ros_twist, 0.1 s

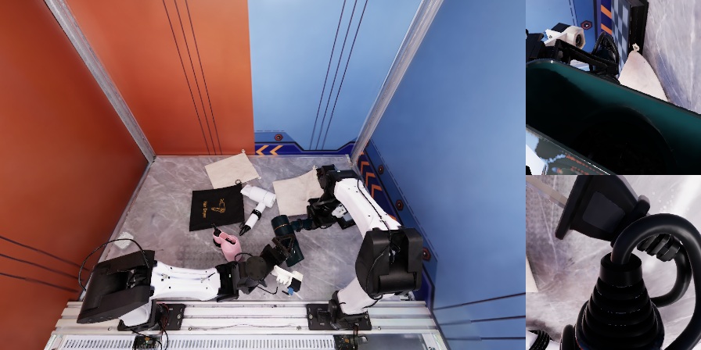R 277 -245 123, -7 23 -97, -96 -26 1, 33. L 186 -138 151, 67 -71 -23, -6 25 -97, 92. Camera -55 -63 793, 65 0 -76, 0 -100 -1

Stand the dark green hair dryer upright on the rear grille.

right_twist: {linear: {x: 0.000, y: 0.000, z: 0.000}, angular: {x: 0.00, y: 0.00, z: 0.00}}
right_gripper: {position: 0.000}
left_twist: {linear: {x: 0.000, y: 0.000, z: 0.000}, angular: {x: 0.00, y: 0.00, z: 0.00}}
left_gripper: {position: 0.093}
